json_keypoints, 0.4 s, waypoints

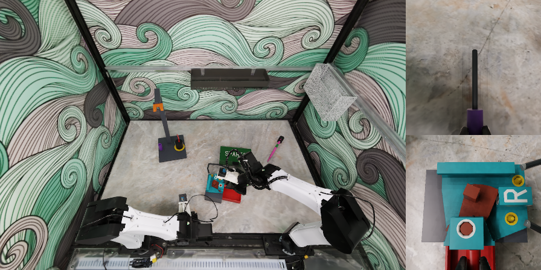R 227 -64 92, 12 56 -82, 98 -21 0, 12. L 113 126 40, 61 4 -79, 13 -99 5, 13. Camera -123 49 879, 64 1 -77, 0 -100 0
{"right": {"points": [212.4, -131.3, 190.2, 211.8, -60.7, 91.9, 242.7, -67.4, 92.0]}, "left": {"points": [40.1, 120.7, 134.7, 115.1, 109.7, 40.3, 110.8, 142.1, 38.7]}}

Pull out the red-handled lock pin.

{"right": {"points": [206.7, -154.3, 190.2, 209.5, -84.8, 91.6, 233.6, -90.1, 91.7]}, "left": {"points": [70.7, 112.7, 205.9, 129.2, 106.1, 100.9, 125.0, 125.6, 99.2]}}
